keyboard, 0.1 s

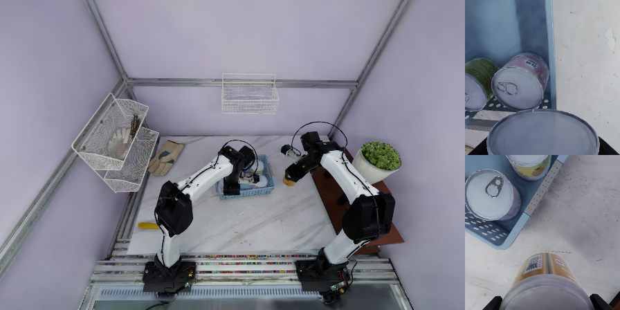R 280 719 486, -23 94 24, 74 1 67, 66. L 0 743 434, -6 98 17, 3 17 -99, 74. Camera 892, 1 77 63, 100 -1 0

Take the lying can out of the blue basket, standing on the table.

R> x12 L> a6 f4 s11 k1 e1 j2 x13
